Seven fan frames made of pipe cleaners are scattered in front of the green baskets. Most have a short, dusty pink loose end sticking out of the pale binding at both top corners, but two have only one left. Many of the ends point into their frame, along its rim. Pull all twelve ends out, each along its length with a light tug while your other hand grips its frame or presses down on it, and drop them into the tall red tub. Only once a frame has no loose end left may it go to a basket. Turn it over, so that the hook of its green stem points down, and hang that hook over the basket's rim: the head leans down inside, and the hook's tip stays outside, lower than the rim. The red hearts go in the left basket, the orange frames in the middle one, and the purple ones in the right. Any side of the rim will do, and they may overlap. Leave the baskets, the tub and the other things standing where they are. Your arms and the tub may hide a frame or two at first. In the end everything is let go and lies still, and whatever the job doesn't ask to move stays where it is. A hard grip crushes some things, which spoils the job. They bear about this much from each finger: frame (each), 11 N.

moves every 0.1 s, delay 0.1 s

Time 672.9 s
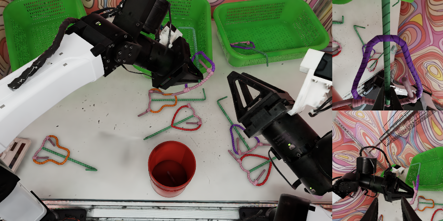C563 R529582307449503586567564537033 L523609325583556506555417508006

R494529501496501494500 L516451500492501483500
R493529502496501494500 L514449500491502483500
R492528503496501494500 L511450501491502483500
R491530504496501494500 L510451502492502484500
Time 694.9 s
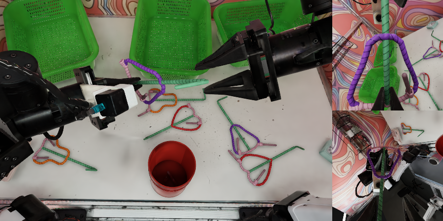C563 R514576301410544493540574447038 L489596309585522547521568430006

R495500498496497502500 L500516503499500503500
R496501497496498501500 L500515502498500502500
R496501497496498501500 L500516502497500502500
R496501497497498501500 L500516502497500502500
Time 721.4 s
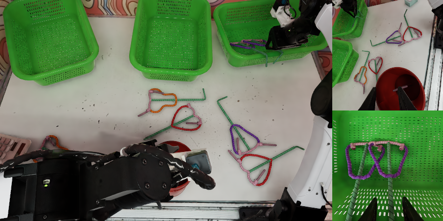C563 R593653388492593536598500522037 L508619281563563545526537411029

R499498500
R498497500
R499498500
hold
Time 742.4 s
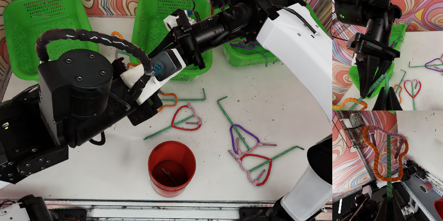C563 R493597327410536477541590483007 L501594313567533567552543426005

hold
hold
hold
hold
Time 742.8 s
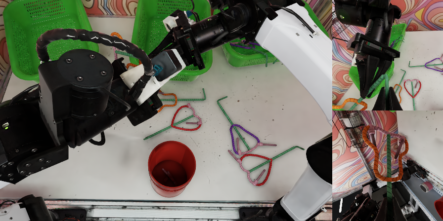C563 R493597327410536476540590482007 L501594313567534567552543426005

hold
L500500500500500500522
L500500500500500500522
L501500501500500500513
hold
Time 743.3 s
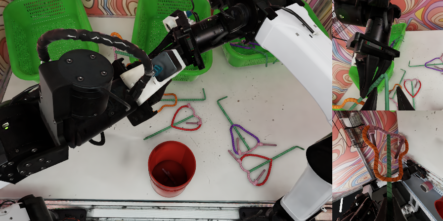C563 R492597327410536476540590482007 L501594313566534567552543426025

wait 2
L500498500
L500498500
L497496497
L495495493
L489492488
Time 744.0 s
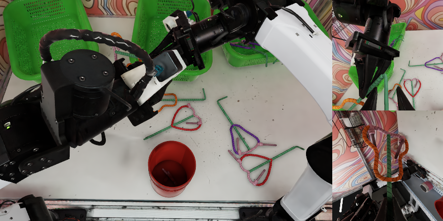C563 R492597327410536476540590482007 L501594313566535566552543426026

L483489483
R501501497500502499500 L482489481
R502501493500502498500 L483492481
R509506486500506494500 L484504484499505502500
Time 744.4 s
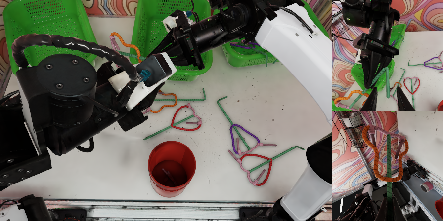C563 R492598327410536476540589481007 L497591309567533567552544427026

R516505479503510490500 L483515486499510504500
R520502476505511490500 L488526490500515506500
R520499480507512490500 L494533494501519506500
R516503483506511490500 L501535494502523505500
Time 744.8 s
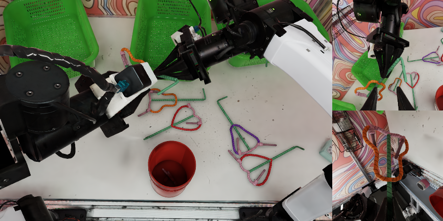C563 R496602321412543481547585476007 L491594307569535563547545424026

R513510483505511489500 L503533493504525504500
R511512480504510490500 L502527490506526501500
R511510478505510491500 L501521488508527498500
R510505478505509493500 L498521486509527496500
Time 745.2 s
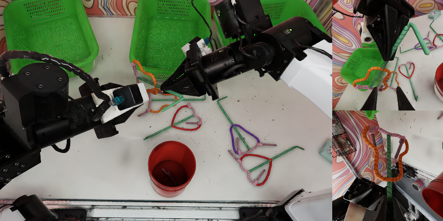C563 R500606313415552488553581474007 L487609308576541551530548417026

R509502479505508495500 L496522484510526496500
R508501481504507497500 L496520482509524495500
R508501484503506498500 L498515482509522494500
R507500486502505499500 L499510484508520494500
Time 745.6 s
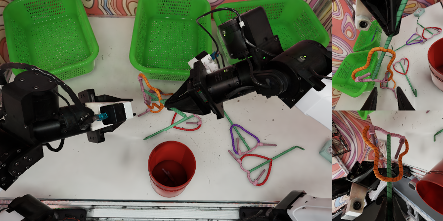C563 R502607305418556493556578472007 L483619307584538539516551415026

R505498491503505499500 L501506486507516494500
R505500492503505499500 L506503488506513495500
R506501493503505499500 L510503491504510495500
R507501494503505499500 L511503494503508496500
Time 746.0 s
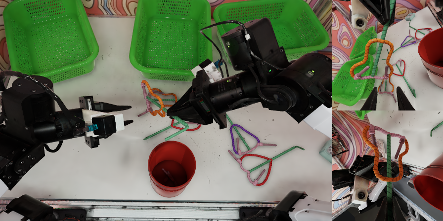C563 R503608301418557495556577471007 L482623306589533531509555417026

R506500495503504500500 L511504496502506497500
R505499495504504500500 L511504495501506497500
R505501495503504500500 L511504495501505497500
R506500495503504499500 L510505496501504497500
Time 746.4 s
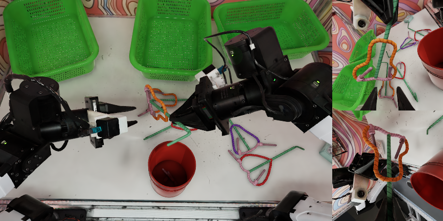C563 R504610299418558497556577469007 L485624306591531529507557418026

R505499497504503500500 L507504496500504498500
R503498499504503500500 L504502497499503498500
R503498500503502500500 L502500497
R502498501503502500500 L502500496
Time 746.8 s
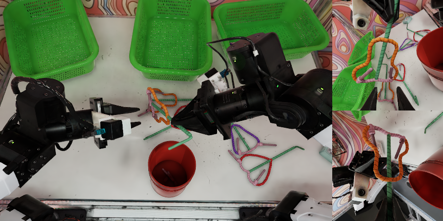C563 R505610298419558498556577468007 L486626306591530527505557418026

R502497501503502500500 L502500496
R502497501503502500500 L502500496
R502498500503502500500 L502501496
R502498500 L501501496
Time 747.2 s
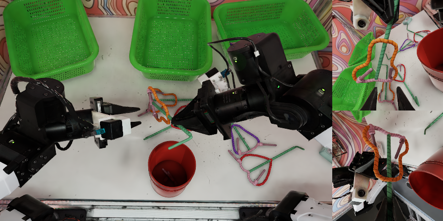C563 R505610298419558499556577469007 L486625306592529527505558418026

L501502497
L500501498
hold
hold
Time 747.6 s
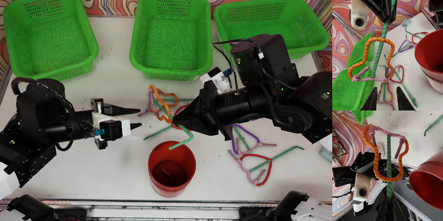C563 R506609298419558501555578470007 L487625305592529525505556418026

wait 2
L507501502502501501500
L514502503504503501500
L518503505505503502500
L517501508507501502500
L511496510508499501500
